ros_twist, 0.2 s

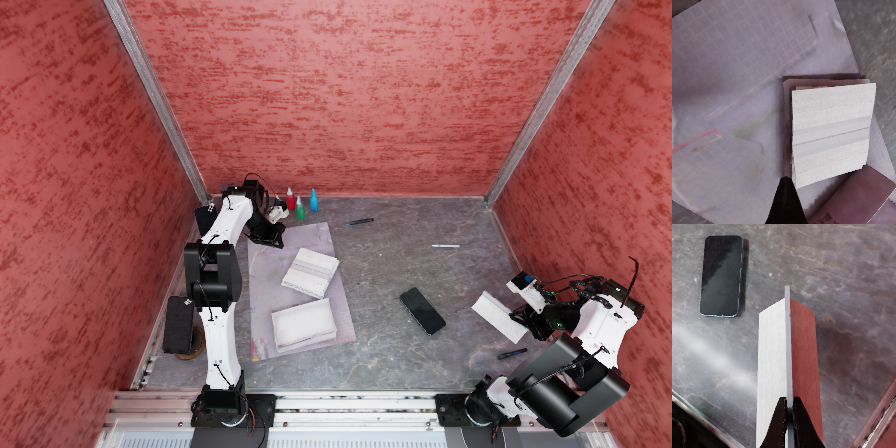R 190 -411 144, 40 32 -86, 58 -81 -4, 3. L 440 228 100, 4 -39 -92, -36 -86 35, 0. Camera -118 62 891, 63 -1 -77, 0 -100 1

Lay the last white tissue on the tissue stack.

right_twist: {linear: {x: 0.107, y: 0.104, z: 0.013}, angular: {x: 0.03, y: 0.00, z: 0.22}}
right_gripper: {position: 0.000}
left_twist: {linear: {x: 0.000, y: 0.000, z: 0.000}, angular: {x: 0.00, y: 0.00, z: 0.00}}
left_gripper: {position: 0.000}
